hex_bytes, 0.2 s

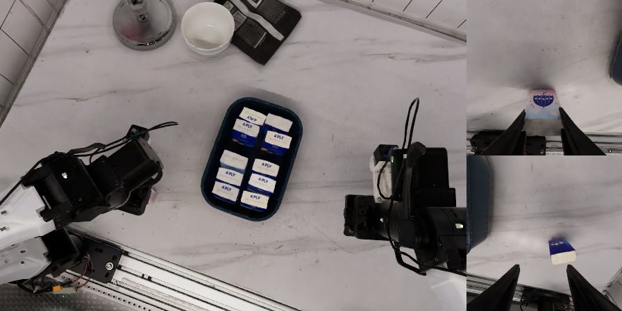R 241 627 33, 1 99 14, 100 0 -6, 68. L -195 684 86, 4 99 16, 96 0 -29, 44. Camera 751, 0 98 22, 100 0 0

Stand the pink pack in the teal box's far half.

74794D7E081A80474A3B181F7FA7178017F7805949
